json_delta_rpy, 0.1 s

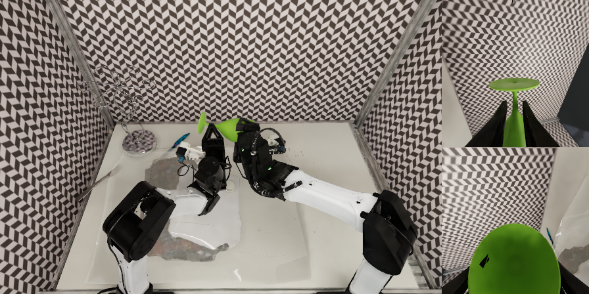R 435 4 280, 96 14 -23, -24 5 -97, 81. L 452 98 275, 97 9 21, -21 6 98, 23. Camera -109 67 878, 63 0 -78, 0 -100 0

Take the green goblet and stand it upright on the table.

{"right": {"position": {"x": 0.5, "y": -0.8, "z": 0.0}, "rotation": {"roll": -0.2, "pitch": 0.1, "yaw": 0.1}, "grip": 0.79}, "left": {"position": {"x": -13.0, "y": -1.8, "z": -3.6}, "grip": 0.34}}
